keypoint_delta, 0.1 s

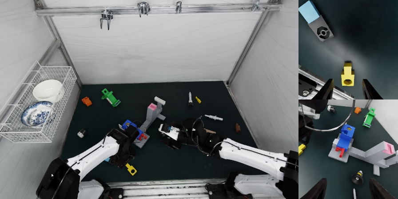R 73 703 365, -73 53 43, 33 -27 90, 69. L -124 815 272, 0 100 -1, 71 1 71, 49. Camera 875, 0 77 64, 100 1 0

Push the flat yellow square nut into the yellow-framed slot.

R500500500498501496501499504 L498510499505500506500502499
